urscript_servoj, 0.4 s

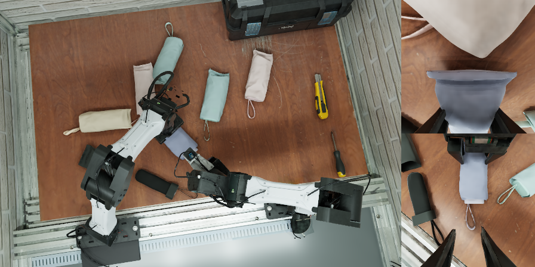R joints 72 83 45 -25 18 30, 151 -17 81, 42 31 -86, 60 -80 1, 45. L joints -37 120 82 -53 0 -72, 302 76 18, -2 0 -100, 58 -81 -1, 54. Camera 67 4 1193, 17 -3 -98, -15 -99 1
servoj([1.2516, 1.4428, 0.7799, -0.4433, 0.3198, 0.5256]) # right
rq_move(133) # right
servoj([-0.6411, 2.0940, 1.4390, -0.9267, 0.0047, -1.2616]) # left
rq_move(110) # left

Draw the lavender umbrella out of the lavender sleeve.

servoj([1.1705, 1.5302, 0.7424, -0.2762, 0.2351, 0.3702]) # right
servoj([-0.6411, 2.0942, 1.4404, -0.9268, 0.0002, -1.2616]) # left
rq_move(136) # left
